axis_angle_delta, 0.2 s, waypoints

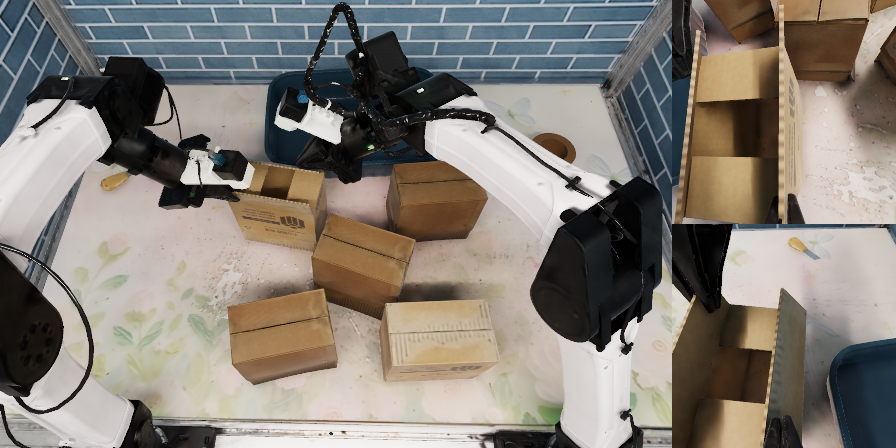R 401 77 179, 6 78 -63, 100 -7 0, 0. L 345 188 169, 5 -61 -79, -96 18 -20, 2. Camera -2 10 715, 48 3 -88, 2 -100 -2

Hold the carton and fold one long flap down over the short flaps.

right position: -1.3 0.0 -1.9; rotation: -0.19 0.91 0.36 5.5
left gripper: 0.0
